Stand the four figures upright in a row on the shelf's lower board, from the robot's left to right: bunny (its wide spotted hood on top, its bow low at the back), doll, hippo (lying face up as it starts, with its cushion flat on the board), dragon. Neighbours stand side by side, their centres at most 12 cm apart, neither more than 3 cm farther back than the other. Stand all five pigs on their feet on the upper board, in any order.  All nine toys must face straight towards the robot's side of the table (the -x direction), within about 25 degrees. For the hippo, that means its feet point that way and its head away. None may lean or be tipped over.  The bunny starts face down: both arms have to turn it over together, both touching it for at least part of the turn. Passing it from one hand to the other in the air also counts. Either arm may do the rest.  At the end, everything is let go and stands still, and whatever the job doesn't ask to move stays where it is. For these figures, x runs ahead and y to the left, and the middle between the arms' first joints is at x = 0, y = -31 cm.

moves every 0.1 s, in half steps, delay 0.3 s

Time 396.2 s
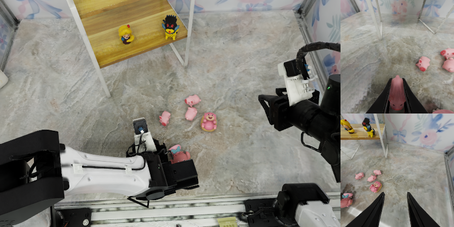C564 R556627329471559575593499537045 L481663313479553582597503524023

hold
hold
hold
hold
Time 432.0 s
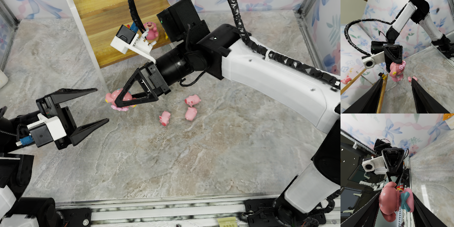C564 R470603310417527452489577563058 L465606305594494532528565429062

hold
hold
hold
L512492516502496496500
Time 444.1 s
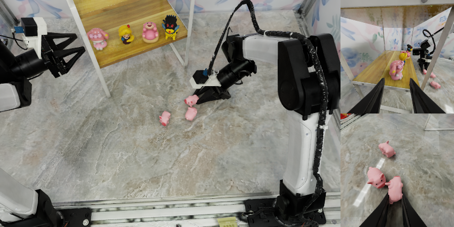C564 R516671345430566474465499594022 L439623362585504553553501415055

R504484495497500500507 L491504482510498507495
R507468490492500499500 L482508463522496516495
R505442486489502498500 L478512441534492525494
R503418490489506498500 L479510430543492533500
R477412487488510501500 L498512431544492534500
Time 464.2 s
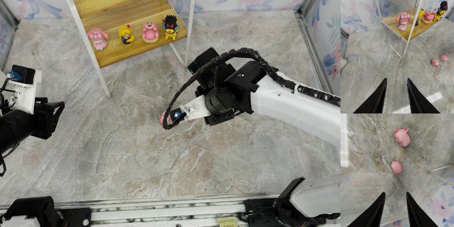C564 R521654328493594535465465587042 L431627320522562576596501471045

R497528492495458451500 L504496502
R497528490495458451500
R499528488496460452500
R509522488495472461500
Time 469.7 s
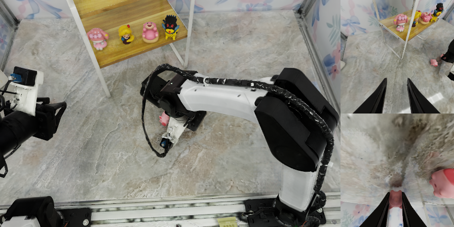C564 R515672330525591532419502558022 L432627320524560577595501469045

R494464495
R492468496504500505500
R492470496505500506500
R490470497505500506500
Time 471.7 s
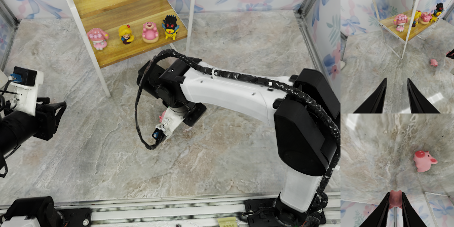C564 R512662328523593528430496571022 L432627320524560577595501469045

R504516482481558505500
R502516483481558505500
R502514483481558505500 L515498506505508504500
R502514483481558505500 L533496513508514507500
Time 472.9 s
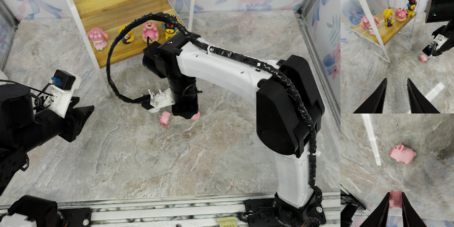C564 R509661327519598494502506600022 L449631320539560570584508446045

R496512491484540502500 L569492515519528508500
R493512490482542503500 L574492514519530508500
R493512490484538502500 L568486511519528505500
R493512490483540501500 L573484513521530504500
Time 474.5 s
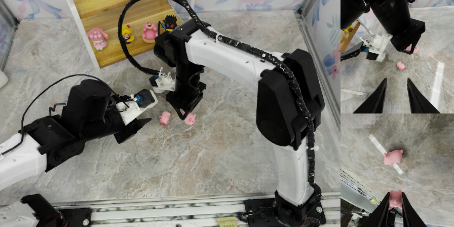C564 R506659326501596472560522577022 L483642319560563549544526414045

R496510501488522504500 L522470509510506493500
R493510500485530504500 L518468511510504493500
R493510500487526503500 L518468511510504493500
R494510499490518503500 L516468511510504493500
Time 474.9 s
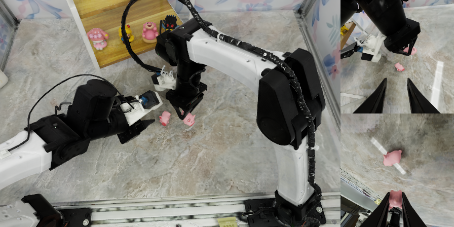C564 R505658326498595470566524572022 L485643319560564547541526413045

R494512499492510503500 L514468512510504493500
R494512499492506503500 L513472510508502494500
R496514501494504502500 L509480506505502496500
R496514501494504502500 L504492502
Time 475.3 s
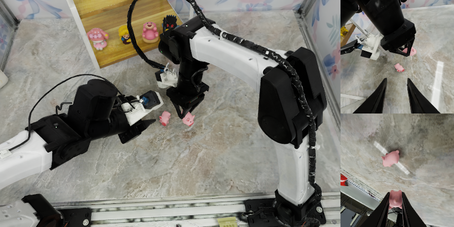C564 R505658327495594467572526564022 L486642319561563548540527412045

R497514500494502502500
R498512501 L499504498
R498510501 L499504498
R498506501 L499504498
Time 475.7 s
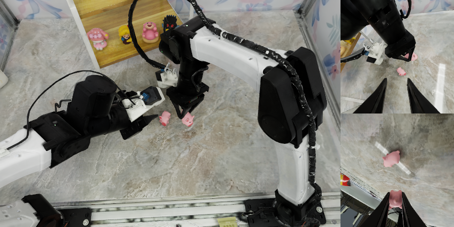C564 R505658326493594466573528562022 L487639320563560549540528413045

hold
hold
hold
hold
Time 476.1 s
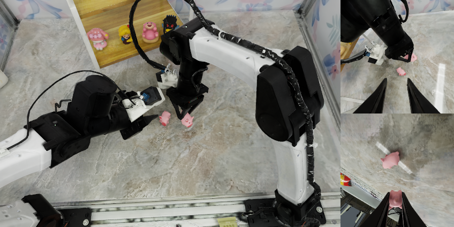C564 R505659327492593464574529561022 L487639320563560549540528413045

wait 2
R493496498496516501500
R485492497491532504500
R480488497485546507500
R482486499483554508500
R483484501482558506500
R483480501482560506500
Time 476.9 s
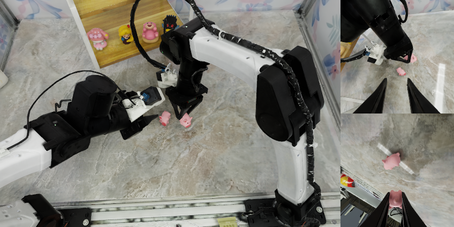C564 R503659327489592463577531555022 L487639320563560549540528413045

R480472503483560508500
R479466506483560508500
R479460509486560508500
R480456510486562508500
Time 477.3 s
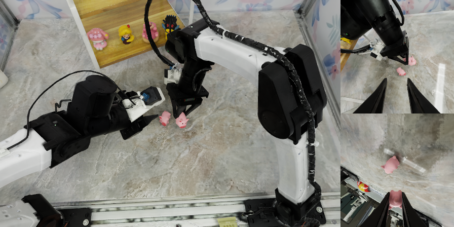C564 R502660328478588458588536529022 L487639320563560549540528413045

R480456510486562508500
R481458512485562507500
R480460513486560505500
R481462515486560505500
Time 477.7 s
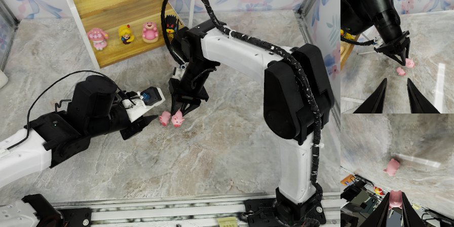C564 R500659329465584459592539500022 L487639320563560549540528413045

R481462515486560505500
R483460518486562505500
R483460518488560507500
R485460519488560507500
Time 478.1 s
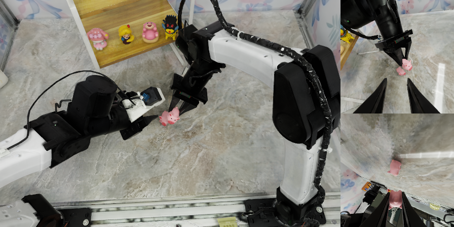C564 R499657330454581463588537471022 L487639320563560548540528413045

R483462521488560507500
R483462521488560507500
R483462518489558508500
R485462517492556509500
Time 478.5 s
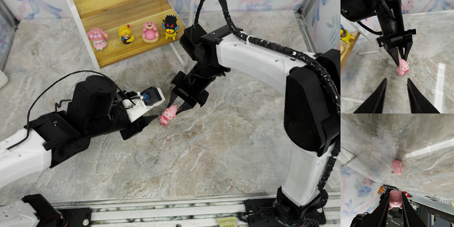C564 R498655332445578470577533445022 L487639320563560548540528413045

R486462511493548508500
R489464508496542508500
R492468506499534508500
R494474502500528507500
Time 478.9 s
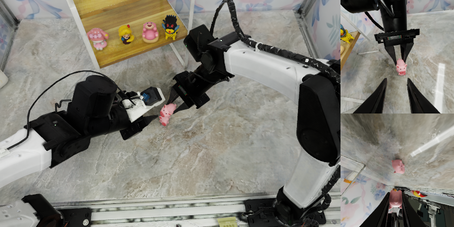C564 R498654332439576479559527424022 L487639320563560548540528413045

R494476505504518505500
R493476508505512504500
R493476508508508504500
R495478506510506503500
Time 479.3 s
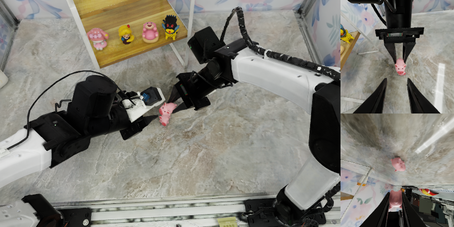C564 R498653332434574485546523414022 L487639320563560548540528413045

R495478506510504503500
R496480505510502503500
R498488504506502501500
hold
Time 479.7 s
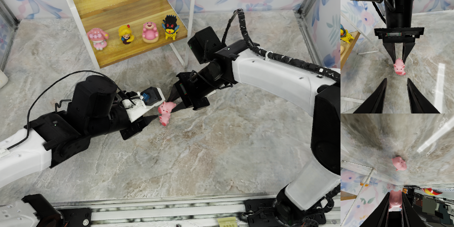C564 R498652332433573487543524413022 L487639320563560548540528413045

hold
hold
hold
hold
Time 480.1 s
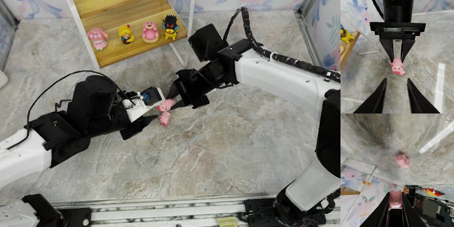C564 R497649333433573490541527413022 L487639320563560548540528413045

L515496513507502492500
L529494525515502486500
L536504531515502486500
L537510529512502489500
L532508526508502491500
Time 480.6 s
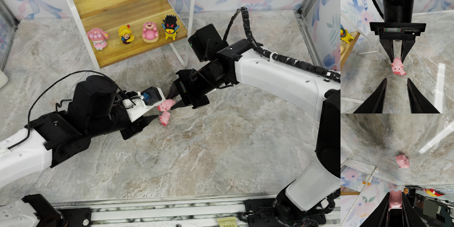C564 R498650333433573491541527413022 L488639321563560549540528413045

L527508522507502492500
L522504516506502495500
L518502511505502496500
L514496509505502496495
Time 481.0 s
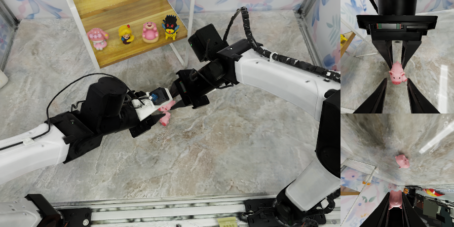C564 R498650333433573491541527413022 L492645324565558549540529413045

L510488510504500495495
L507484510505500494494
L507482510505500494494
L509482508506500495494
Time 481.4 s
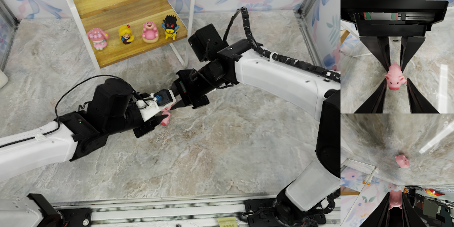C564 R498650333433573491541527413022 L494648324565559548539529412042

L509482508505500494494
L508484507504500495494
L506486505502500496494
L505490504503500498494
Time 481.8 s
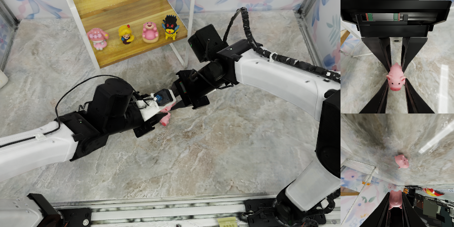C564 R498650333433574490542526413022 L494647325565559549539529413034

L504492502502500499494
L504492502502500499494
L504492502502500499495
L504492502502500499507
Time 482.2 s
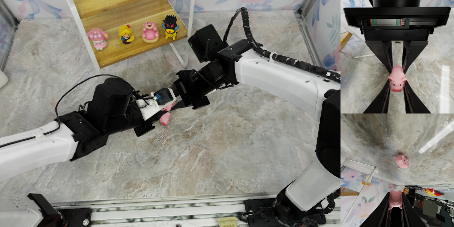C564 R498650333433574490542526413022 L494647325565558549539530413028

R498500501501500502524 L504492502
R498500501501500502524 L504492502
R500500500500498500514 L501496502
L493510498
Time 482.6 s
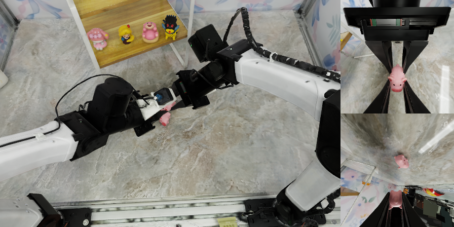C564 R498650333433574490542526413027 L495646325565558549539530413028

L492514496
L492514496
R520490490496498498500 L492514496
R539476485492496496500 L492514496
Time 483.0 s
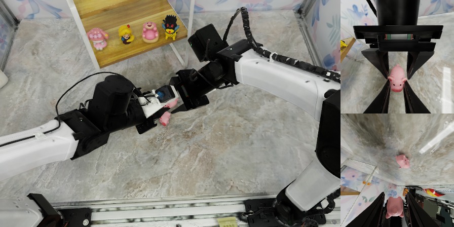C564 R497650333433573491541527413045 L496644326567555550539531413028

R552458488494496495500 L492514496
R559438495 L492514496
R562442498511494492500 L493512498
R560456497521490484500 L496508498
R572468493529484475500 L497504500
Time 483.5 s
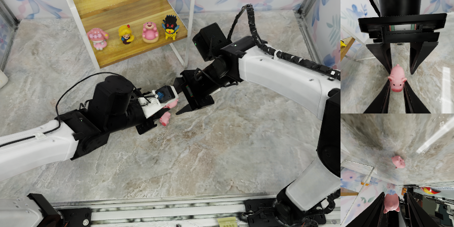C564 R502648332434574487543523413045 L496644326567556550539531413028

R587472492533480467500 L497504500
R575478496528484474500
R580472497531484471500 L492494509494488502500
R585470496533482470500 L484484522490474503500
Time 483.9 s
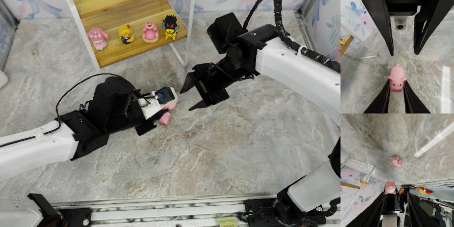C564 R510642331439579490548527417045 L495645325566556550539530413028

R574472499529484475500 L484478525491474502500
R580468499531482474500 L486444538496466498500
R584466499532482473500 L487422545498460497500
R573470500529484475500 L489422541499464496500
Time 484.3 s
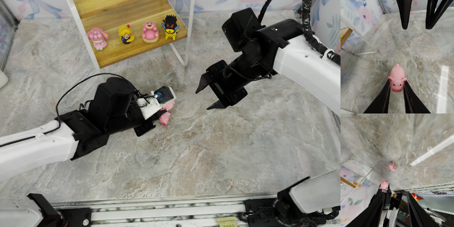C564 R521638331449586497558532425045 L493647326561560551544528414028

R571466501530484477500 L488410537502462493500
R571468501529484475500 L481410532502462493500
R572470503529484475500 L481406532502462493500
R577468502532484473500 L479394531504460489500
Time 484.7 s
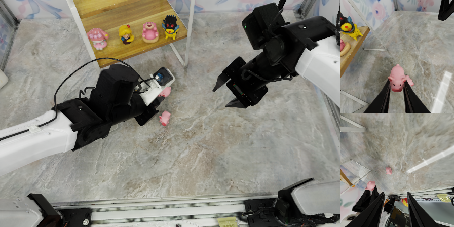C564 R531633330457590505566536434045 L492639332552562559558525422028

R577466502532484473500 L475390529506460488500
R574468501532486473500 L474394525506462488500
R576472500529486473500 L473394523506462488500
R576472500530486470500 L469392521506460488500
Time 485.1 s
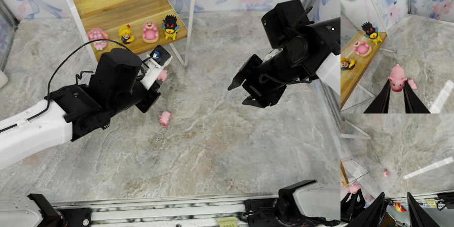C564 R540629330464592515574538444045 L491628337542560568571524434028

R573476500527486469500 L470400520506462488500
R573478497527486469500 L469404521506462488500
R575476496529486468500 L468412524506460488500
R569480495525488471500 L473426523504464492500
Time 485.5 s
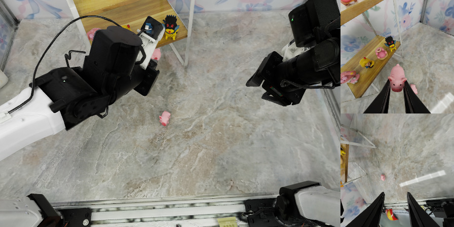C564 R550622330472592528581538455045 L488613342533556576583521449028

R570474497529486468500 L472426526506462491500
R572472498530484467500 L469424529506460488500
R564476502525486471500 L472434526506464491500
R565468503531484469500 L471432535507462487500
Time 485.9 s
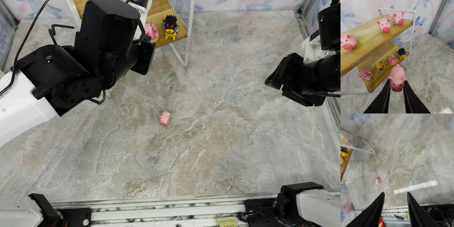C564 R560618329480590539587534464045 L485599346522551583592516465028

R569462505536482468500 L467436543508458484500
R556470508531484471500 L472452536507466487500
R553462507534482472500 L478460550507466487500
R551458511537478469500 L477468565509466486500
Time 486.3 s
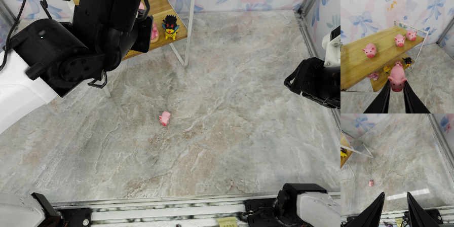C564 R570614327489586549592527473045 L483588351511547587598510482028

R544466512532482476500 L482472559509472488500
R543462513532484473500 L489490561508482491500
R537462515531484474500 L496496558506492495500
R538462514531486474500 L501490564508498494500
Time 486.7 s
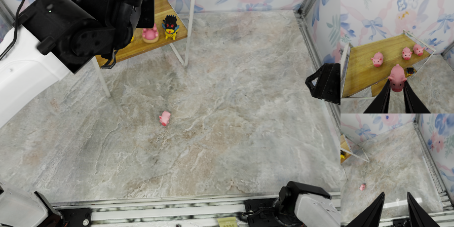C564 R579609326497579561596519480045 L482582359502544590600503497028

R530470513525490481500 L505484549510500493500
R526472511522492483500 L505488539509502496500
R526474508519494485500 L504488532509502498500
R529474505519498485500 L501494534507502500500
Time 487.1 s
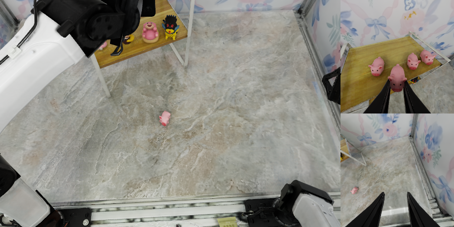C564 R585605325502572570598511486045 L481585368497544590600502503028

R528478507517500487500 L501500534
R519482508514498489500 L502498529
R518482507513500490500 L503498520
R520482507512500489500 L502498516504502502500
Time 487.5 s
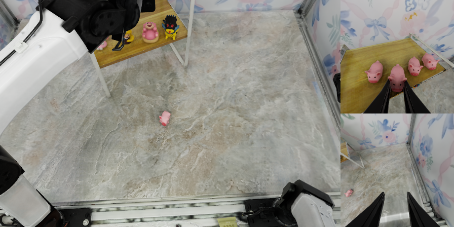C564 R589602324506566575599506487045 L480586371497543590600500503028

R521482504513502487500 L502504516
R522482503513502487500 L501510514
R519484505513500490500 L501512514
R513484507510500493500 L500506513
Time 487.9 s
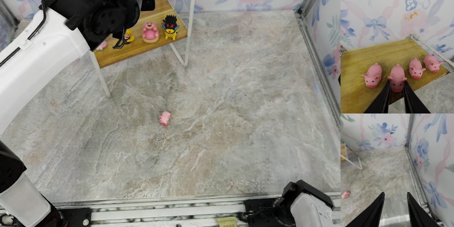C564 R591601324508564577599504486045 L480586373497542591600500503028

R507486510508498494500 L501498512
R506488511506498495500 L500498510
R507488510506498495500 L500498510
R507488510506500495500 L500498510
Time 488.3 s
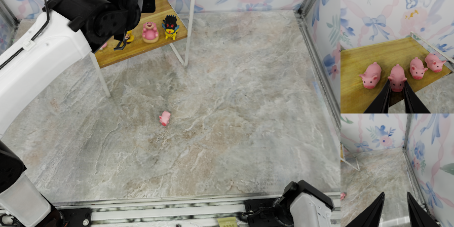C564 R593600323511562578599502485045 L480588374497543590600500503028

R506490508506500495500 L500498507
R505494506 L502500506
R504498502 L502502503
L502504503
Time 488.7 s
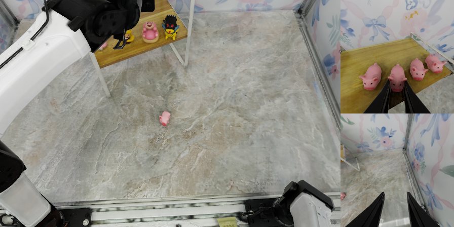C564 R593599324511560579599501486045 L480588374497542591600501503028

hold
hold
hold
hold
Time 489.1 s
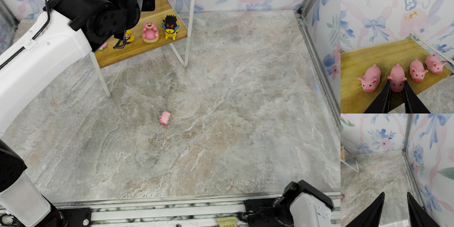C564 R594599324512559580599500486045 L480588375497541591600501502028

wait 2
L499500498499498498518
L499500498499498498518
L499500498499498498511
hold
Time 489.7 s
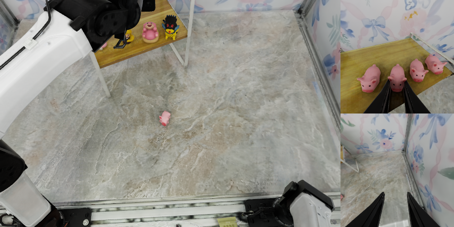C564 R594599324512559580599499486045 L480588375497541591600501502030

hold
hold
R497520502489508506500 L499494483
R492538503481516512500 L501490464498498501500
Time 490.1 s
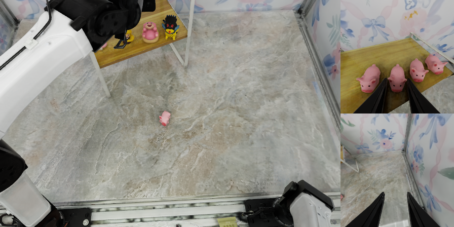C564 R594599324512559580599499486045 L480588375497542591600501503044

R476558511471518517500 L500482444
R468574514464522522500 L497474427500496500500
R479564509469522519500 L494472429
R476560508469522516500 L489474426502496489500
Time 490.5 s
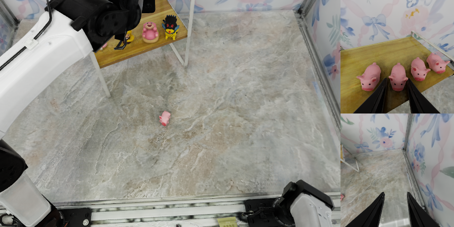C564 R592601325511562578599501485045 L480589374496543590600501504044

R467552510471520512500 L487482424503496480500
R451552518471514512500 L491490416502496473500
R443552518470512513500 L498494418503500468500
R447548516470514510500 L500498427502500463500
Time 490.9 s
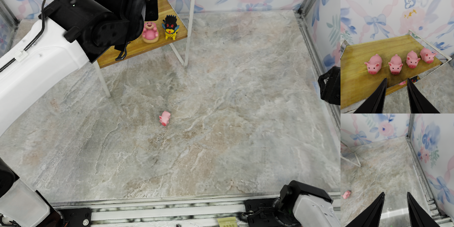C564 R585611328507574567598507482045 L482587365497544590600499504044

R442542516473512511500 L499504436502502460500
R460524513480512507500 L504498452505502466500
R457514513485512507500 L510504454505506464500
R448514514484510505500 L516506452505508461500
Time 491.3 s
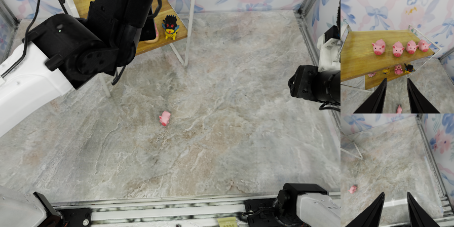C564 R573621332500585553598511482045 L481590354502545589599487504044

R432522517479506506500 L518516444506510458500
R451520512481506505500 L516504455508510464500
R454522510481508505500 L516506455508510461500
R448522507479510506500 L517512457508510458500
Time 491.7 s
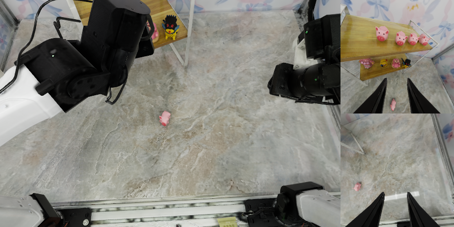C564 R563627335496590543597513481045 L481595347509546589597474504044

R429526509476506505500 L518526448506512455500
R446520506481506505500 L518510458505510464500
R447522503480508503500 L521506461508510461500
R442522499478508504500 L522510460508510458500
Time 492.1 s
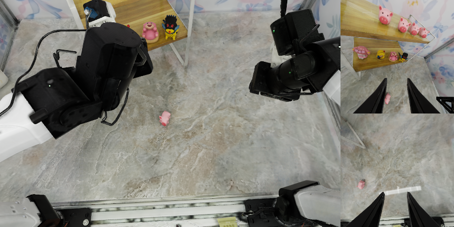C564 R553633336494594533597514480045 L482601340518544588592461501044

R426528501475506504500 L521530451506512455500
R446524498480506503500 L518512464506510465500
R448524494478508501500 L519508465507510462500
R442522494477508503500 L521508461508510458500
